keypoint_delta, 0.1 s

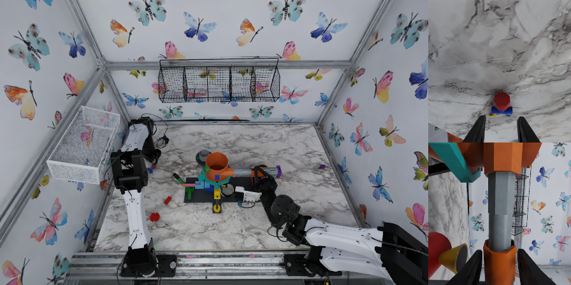R 158 654 384, -26 2 97, -1 -100 2, 46. L -312 829 555, -5 100 -6, 79 0 -62, 37. Camera 881, 0 77 63, 100 0 0

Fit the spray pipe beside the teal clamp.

R500500500500505500500496500 L499507503504502503496500509
